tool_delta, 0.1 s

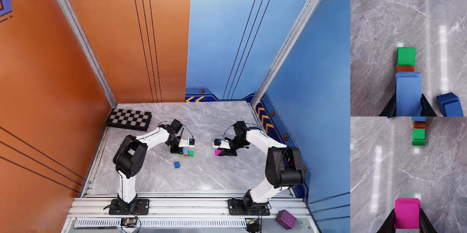R 258 820 395, -57 82 -1, 0 1 100, 31. L 31 846 419, 43 90 -4, -3 -3 -100, 31. Camera 900, -1 77 64, 100 1 0

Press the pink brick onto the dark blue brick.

R500500500500500500488 L500500501500500500488
